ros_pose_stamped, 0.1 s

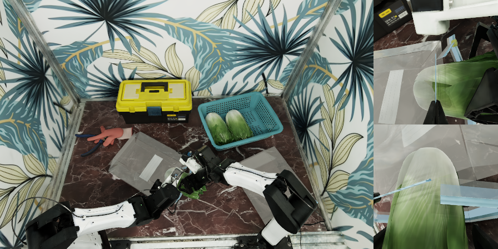R 238 -18 64, 5 60 -80, 63 -64 -44, 93. L 231 46 101, 75 -30 -59, -52 -82 -24, 1. Camera -97 2 996, 56 -2 -83, -3 -100 1
right_pose: {position: {x: 0.2380, y: -0.0182, z: 0.0639}, orientation: {x: -0.897, y: -0.310, z: -0.127, w: 0.289}}
right_gripper: {position: 0.0932}
left_pose: {position: {x: 0.2310, y: 0.0459, z: 0.1013}, orientation: {x: 0.842, y: -0.296, z: 0.451, w: 0.018}}
left_gripper: {position: 0.0011}

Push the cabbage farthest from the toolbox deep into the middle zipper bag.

right_pose: {position: {x: 0.2369, y: -0.0392, z: 0.0981}, orientation: {x: -0.896, y: -0.315, z: -0.134, w: 0.284}}
right_gripper: {position: 0.0944}
left_pose: {position: {x: 0.2271, y: 0.0441, z: 0.0966}, orientation: {x: 0.846, y: -0.300, z: 0.440, w: 0.029}}
left_gripper: {position: 0.0000}
